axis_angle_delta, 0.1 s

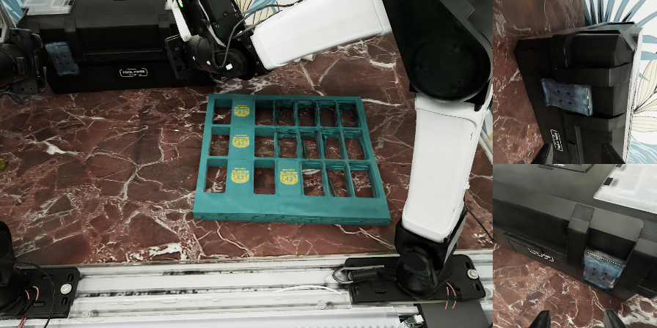R 392 53 163, 76 44 -47, 50 -87 0, 40. L 377 315 164, 87 4 -49, 49 -8 87, 39. Camera -201 -38 563, 62 -3 -78, -4 -100 1

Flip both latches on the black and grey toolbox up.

done
